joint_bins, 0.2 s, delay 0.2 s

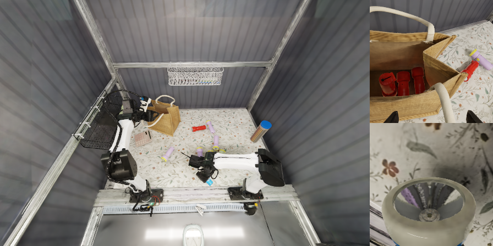R joints 68 92 58 -57 -2 26, 89 -56 55, -4 0 -100, 68 -74 -3, 34. L joints 9 93 86 -35 42 15, 444 264 283, 65 -57 -50, -53 -81 23, 61. Camera -133 62 875, 63 0 -77, -2 -100 -1

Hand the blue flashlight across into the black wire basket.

118 149 159 133 109 149 50 120 97 111 101 114 106 170
